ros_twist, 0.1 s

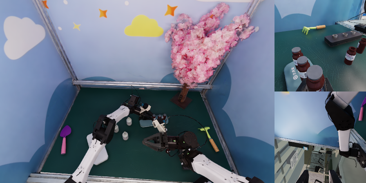R 172 -41 278, 0 99 11, 13 11 -99, 31. L 427 -115 70, -37 -92 -14, -93 37 0, 25. Camera -56 -1 860, 68 0 -73, -1 -100 0

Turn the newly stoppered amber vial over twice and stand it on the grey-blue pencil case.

right_twist: {linear: {x: 0.000, y: 0.000, z: 0.000}, angular: {x: 0.00, y: 0.00, z: 0.00}}
right_gripper: {position: 0.032}
left_twist: {linear: {x: 0.010, y: -0.005, z: -0.030}, angular: {x: 0.00, y: 0.00, z: 0.00}}
left_gripper: {position: 0.000}
